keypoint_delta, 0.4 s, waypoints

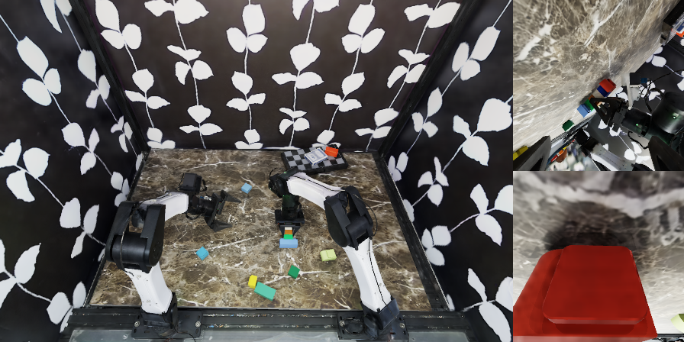R 129 871 418, 1 93 -36, 100 -1 0, 31. L -74 802 462, 84 53 10, 34 -68 65, 92. Camera 898, 1 77 64, 100 -1 0

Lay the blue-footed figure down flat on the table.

R499508501532501502470501502 L500500500498503497501497503
